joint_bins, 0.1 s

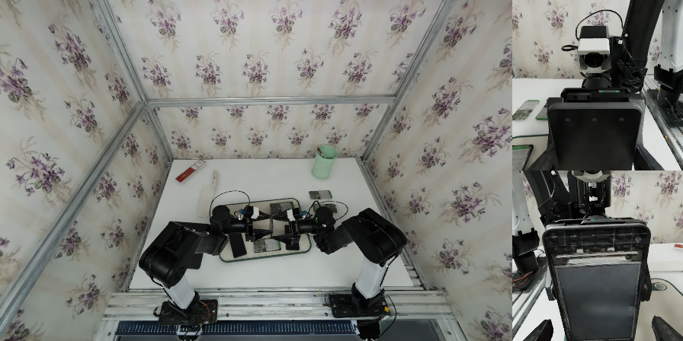R joints 25 106 27 79 -64 1, 247 -17 148, 1 100 -1, 100 -1 -1, 76. L joints -27 98 30 67 62 0, 246 7 179, 0 -100 -1, -100 0 1, 57. Camera -123 60 899, 67 -2 -75, -4 -100 -1

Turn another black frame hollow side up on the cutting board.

128 128 128 128 128 128 215 128 128 128 128 128 128 145
